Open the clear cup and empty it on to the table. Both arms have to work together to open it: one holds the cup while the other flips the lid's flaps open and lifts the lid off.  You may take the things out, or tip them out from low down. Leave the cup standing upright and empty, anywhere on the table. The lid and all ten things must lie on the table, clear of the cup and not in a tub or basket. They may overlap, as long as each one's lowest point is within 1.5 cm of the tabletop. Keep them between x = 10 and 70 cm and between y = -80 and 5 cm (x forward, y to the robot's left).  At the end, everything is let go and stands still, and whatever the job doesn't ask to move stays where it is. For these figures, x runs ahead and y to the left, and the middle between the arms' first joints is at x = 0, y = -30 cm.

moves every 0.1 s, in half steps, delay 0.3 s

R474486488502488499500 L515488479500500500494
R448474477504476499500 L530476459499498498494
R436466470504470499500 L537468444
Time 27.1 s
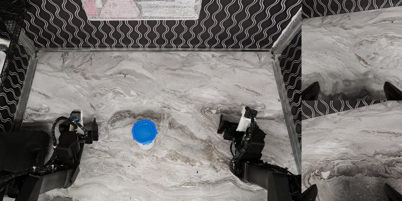C565 R578718328502546589598517489093 L428717326495542591599512500094

R420464466506462498500 L540464440499494498494
R417470462503458497500 L532474435496490499494
R421484461499460496500 L526488437492488500500
R421486459499458496500 L524492435490488501494
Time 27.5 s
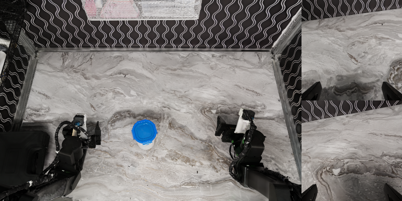C565 R571712326493542591599517500093 L435711320498539592599511497085

R418488458499456496500 L523494434488486501494
R424492458499460496500 L518496437488486503500
R422492457499458496500 L521492438490484503493
R422492457499456498500 L524486442492482502494
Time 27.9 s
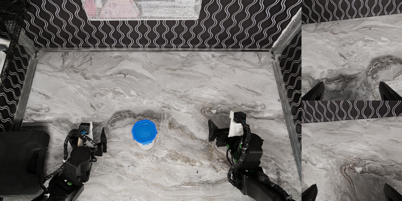C565 R562708322478539589597515517093 L443706312500539592600509496078

R429496459499460498500 L522480451496484501500
R428498457501456498500 L522472453498482501493
R423498454501454496500 L523472448498480501493
R433498460501460496500 L520474457501482502500
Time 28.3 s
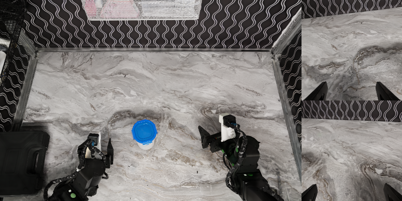C565 R549704317460537584592513538093 L453704300501543590599508494071

R428494457503456497500 L521476457501482502494
R426492458505452497500 L520484453499480504494
R441492466503460497500 L515486463499484504500
R437488467506456498500 L519480464501484504495
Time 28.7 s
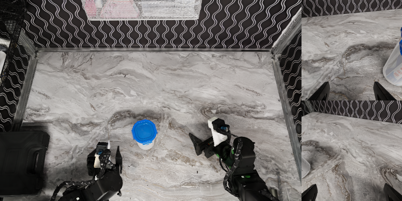C565 R539703312445537575583511555093 L460700293500544590600506497062

R433484468508452498500 L519480462503482503495
R425482467510444499500 L542478456503486503500
R424486465508442498500 L548476454503486503500
R445490471506454498500 L519480470505484503500
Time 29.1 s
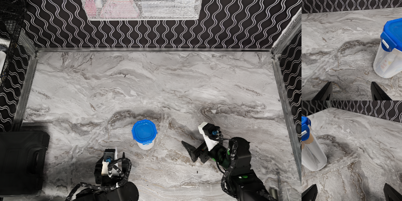C565 R531703307432537564571509570093 L468699286498547588600505499054

R451492472506456498500 L520480474505484505500
R455494473506458498500 L523482477505486505500
R455496473504460499500 L537480477505490505500
R467494478502468501500 L521482484508492506500
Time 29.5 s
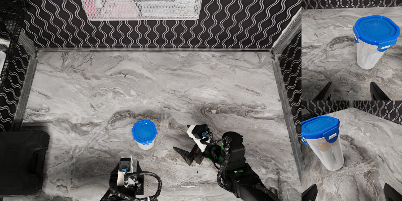C565 R522702303420536548553505584093 L479697280497548587600502502054

R474494480502472501500 L511482495506492507500
R477496483502474501500 L509484504506492509500
R477496483502474499500 L516484506506494509500
R479496485500476500500 L516486504506496509500
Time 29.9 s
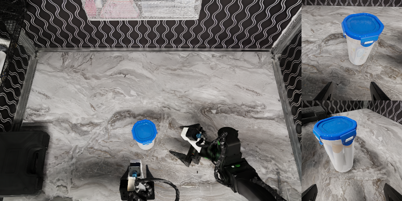C565 R518702301414535537541503591093 L486697276495549587600500505054

R481494484500478500500 L509488504506496509500
R483496484499482502500 L507488504506498509500
R483498484499482502500 L505488503505498509500
R484498486498484501500 L505488503505498511500
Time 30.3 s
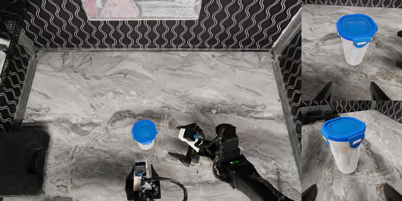C565 R516701300412535531533500594093 L491696277494550587600498508054

R484496488498484501500 L507488502505498511500
R487494489499486502500 L502490501505498511500
R489496489497488503500 L496492501505500511500
R491498490497490503500 L492490500505500511500
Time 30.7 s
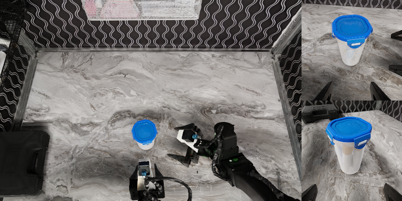C565 R515702299411536527529500596093 L494696277494550587600497508054

R492496492496492501500 L490490501505500511500
R492496492496492501500 L490490501505500511500
R492496492497492503500 L490490501505500511500
R494496493497494503500 L492490500505500511500
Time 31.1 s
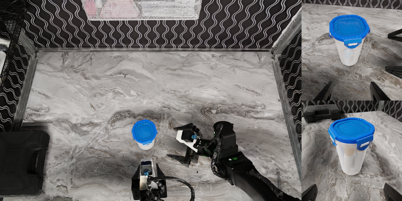C565 R514702299410535525527499596093 L495696277494550587600497509054

R497500495 L494492502504500507500
R497498497 L496496501503500505500
L496498501
hold
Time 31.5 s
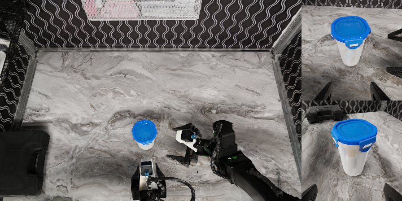C565 R513701298409535523524501597093 L494695277492549587600500509054

hold
hold
hold
R480512512501500504500 L500498506
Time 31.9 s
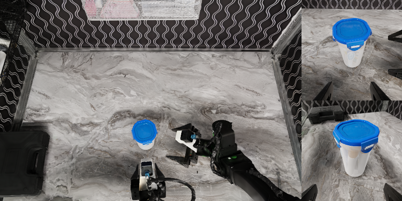C565 R513701298409535521523501597093 L493695277491548588600502509054

R460522521502500508500 L499496513
R444530530505500511500 L499494519
R440522539508502514500 L500492523
R440506545515506517500 L497490526
R443496549518508520500 L496490524
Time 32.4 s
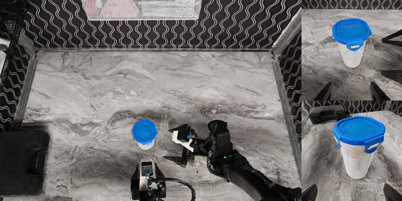C565 R508707298407534517520505598093 L494695278491547588600503508054

R457486541517510516500 L496490518
R466484536515510517500 L496488516
R472480533514510515500 L494488516
R470486529512508513500 L492486517
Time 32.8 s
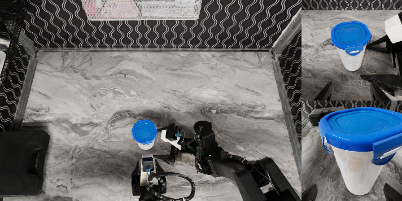C565 R498712301405528515518505598093 L494694281491547588600504509054

R477490523509508510500 L493488514
R483488521506508509500 L493490512
R485488521506510509500 L492492510
R484492519506510509500 L492490510
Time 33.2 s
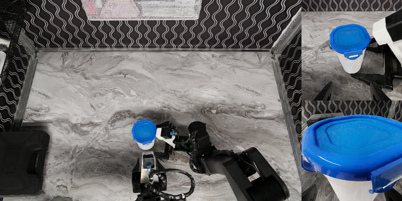C565 R493711303404522516517503598093 L494694283491547588600504509054

R484496517504508507500 L491490511
R486496516504508507500 L491490511498500494500
R490492517506508507500 L492492508498500494500
R496492516505508505500 L493494506498500494500
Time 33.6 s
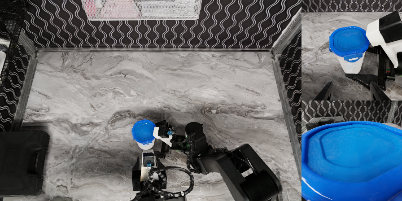C565 R490711304403519517517502598093 L494693284491547588600504508054

R500494515503508503500 L493494504
R502494514502508501500 L493494504
R503496512502508501500 L493494504
R503498512502508501500 L495494503
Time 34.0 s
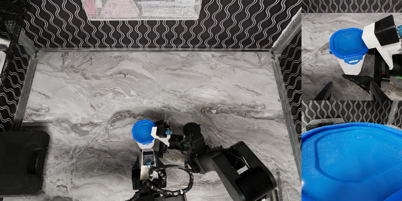C565 R489710305403517517517502598093 L494693285491547588600504508054

R503498510502508501500
R503500505
R502504501 L501506498
R501504498 L499506498
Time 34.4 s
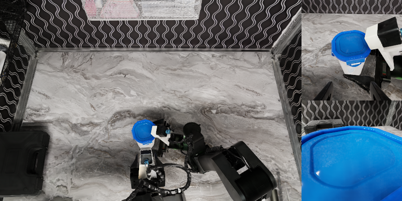C565 R489710306403516519520501598093 L493691285491546588600502509054

R503506495
R502506493
R502506493
R501504496
